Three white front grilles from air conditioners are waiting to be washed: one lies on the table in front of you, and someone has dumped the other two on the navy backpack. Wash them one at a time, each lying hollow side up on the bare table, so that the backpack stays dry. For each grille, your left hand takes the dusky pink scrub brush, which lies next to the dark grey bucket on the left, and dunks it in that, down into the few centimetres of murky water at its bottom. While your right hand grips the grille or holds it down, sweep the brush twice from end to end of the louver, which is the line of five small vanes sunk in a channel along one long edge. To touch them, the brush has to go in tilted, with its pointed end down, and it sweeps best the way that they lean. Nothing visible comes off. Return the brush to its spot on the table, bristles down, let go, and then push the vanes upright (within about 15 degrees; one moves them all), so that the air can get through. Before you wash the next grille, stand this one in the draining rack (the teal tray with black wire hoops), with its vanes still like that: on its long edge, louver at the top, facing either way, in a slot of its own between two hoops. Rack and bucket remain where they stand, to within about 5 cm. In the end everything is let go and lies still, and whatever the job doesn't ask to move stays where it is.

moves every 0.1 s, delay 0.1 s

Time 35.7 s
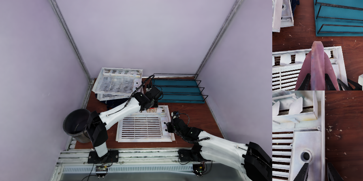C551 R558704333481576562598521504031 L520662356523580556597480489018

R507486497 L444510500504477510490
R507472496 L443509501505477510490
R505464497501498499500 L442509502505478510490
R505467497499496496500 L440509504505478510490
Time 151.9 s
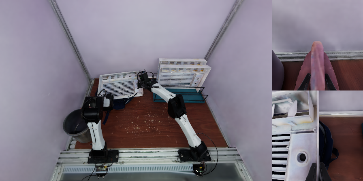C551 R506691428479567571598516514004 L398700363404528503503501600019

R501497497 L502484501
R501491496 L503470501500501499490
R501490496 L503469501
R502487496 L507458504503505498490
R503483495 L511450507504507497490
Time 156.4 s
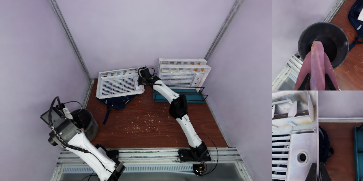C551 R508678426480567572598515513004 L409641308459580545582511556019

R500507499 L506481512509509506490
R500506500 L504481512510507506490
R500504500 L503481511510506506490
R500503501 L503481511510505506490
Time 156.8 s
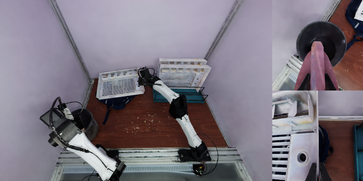C551 R508679425480568571598515513004 L410641308461579547584510553019

R499503501 L502483510509504506490
R499503501 L500487508507503505490
R499503501 L499492506504502503490
R500503501 L498496504
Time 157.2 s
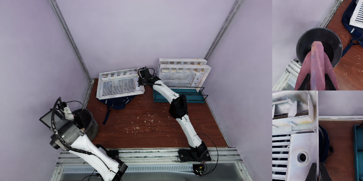C551 R508679425480568571598515513004 L411637310459574553585510551019

R500503501 L499498502
R500503501
R499503501
R499503501
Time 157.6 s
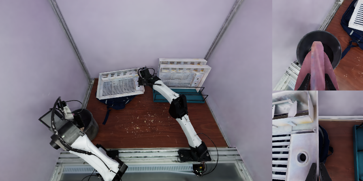C551 R508679425480568571598515513004 L410636310458573554585511551019

R499502501
R500502501
hold
hold
R499497500
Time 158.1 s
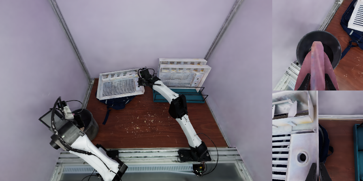C551 R508680425480568570598515513004 L410636311459573554586511551019

R499497500
R505488490498500501497
R511478480494500502497
R511478480494500502497
R515473469495500502497
R519468464
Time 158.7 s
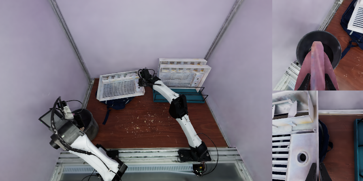C551 R509682422481572566598515512004 L410636311459573554586511551019

R523465458500501502497
R520461461504501503497
R517460466507501505497
R518464468508502506497
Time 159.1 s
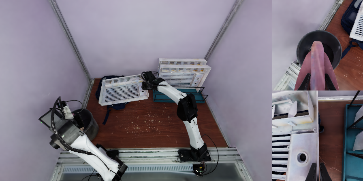C551 R517680409483577561599513510004 L410636310458573554585511551019

R518469466507501505497
R518473464506501504497
R518476463506501503497
R518479462506501502497
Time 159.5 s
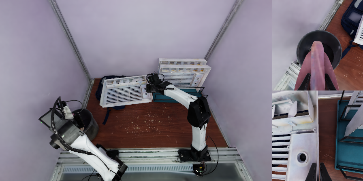C551 R525675397482575563598516509004 L410636310458573554585511551019

R519481461506501502497
R520482462506501502497
R521484463506502502497
R522485463506502502497
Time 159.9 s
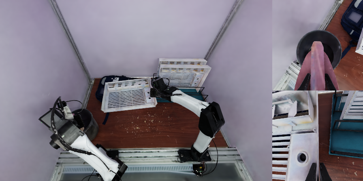C551 R531673384481574564598517509004 L410636310459573554585511551019

R522487463506502502497
R523489463506502502497
R523492464505502502497
R524494464505502501497
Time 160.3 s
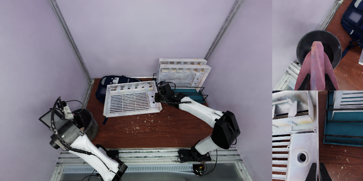C551 R537671374480572566598519509004 L410636310459573554585511551019

R524497464505502501497
R525499464504502501497
R525502464504503501497
R526504465503503501497
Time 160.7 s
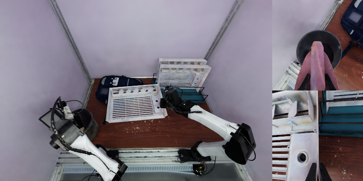C551 R544670362479570568597520509004 L410636310459573554585511551019

R527509464502503500497
R529514464501503499497
R530521466499504498497 L494510507498500497490
R531526467498504497497 L489521513495501494490
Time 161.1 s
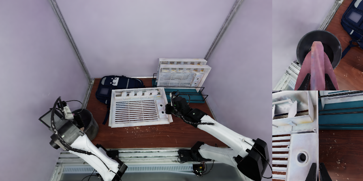C551 R551670352477567571597524509004 L410636310459574554586511551019

R532532471496504497497 L484530519493501492490
R533536474496504496497 L480534520492500492490
R532540479495504497497 L480532521493499494490
R531541482495504496497 L481529520494498495490
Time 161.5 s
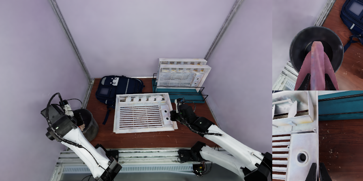C551 R561678343480569570597524505004 L406647317469583547588506547019

R529543484494503496497 L482530520494498496490
R526543484494502496497 L482532519494497495490
R521545487494501496497 L484535517493497495490
R516546489495499497496 L486536515493497495490
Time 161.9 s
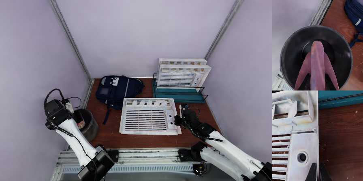C551 R569688339485573567598522497004 L401656322475588540589504546019

R508544494498498497496 L488538513492498495490
R502539497500497498496 L490539510492498494490
R497525500502496499496 L493528505495498496490
R497516503503497499496 L496526502496498497490
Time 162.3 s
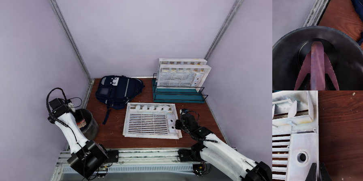C551 R573701337489576564598520494004 L398667327481593532589502546019

R499515500502497498497 L498524501496498498490
R499516499501497497497 L498526500495498497490
R500516497500497497497 L499523499496498497490
R501513496500497497497 L499519498497498497490
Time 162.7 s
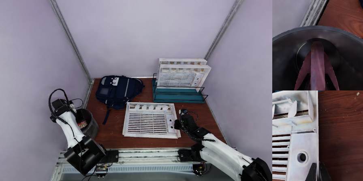C551 R572703338487574566598521495004 L397673328483594529589502546019

R503512495499498496497 L500516497497499498490
R503512494499498496497 L500516497497499497490
R503512494499498496497 L501517496496499497490
R503512494499498496497 L502517495496499497490
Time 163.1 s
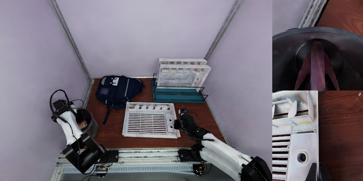C551 R572703339487574566598521496004 L396677329484595527589501546019

R504511494498498496497 L502517495497499497490
R504510493497499497497 L502516495497499497490
R504510493496499497497 L502513495497499497490
R504510493496499497497 L502510495497499498490
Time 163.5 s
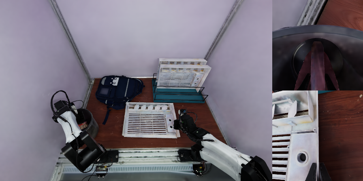C551 R571704339486572568598521497004 L396679329485595526589501546019

R504510493496499497497 L503508495498499498490
R504509493496499497497 L503508494498499498490
R504509493496499497497 L503508494497499498490
R504509492496499497497 L504508494497499498490
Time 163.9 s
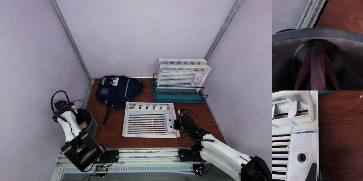C551 R571704339486572568598521498004 L396680329485595526589501546019

R504509493496499497497 L503506495498499498490
R504509493496500497497 L502504495
R504509493495500497497 L502502497
R504507493496500497497 L502501498
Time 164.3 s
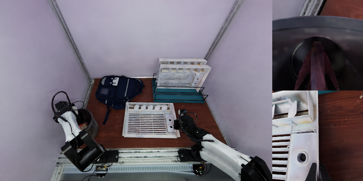C551 R571704339486572568598521498004 L396682328486596525589501547019

R504506494496500498497 L502501498
R504507494496500498497 L501501498
R503507494496500498497
R502506494497499498497
R503506494497500498497
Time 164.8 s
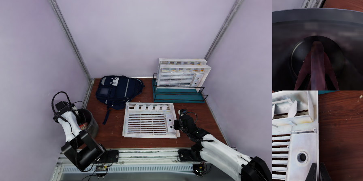C551 R571704339486572568598521498004 L397682328487596524588500547019

R503506495497500498497
R503506495497500498497
R503506495497500498497
R502505496497500499497
R502505496
R502505496
R501505496
R501505496
R501505496
R502505496
R501505496
R501504496
R501504496
R501504496
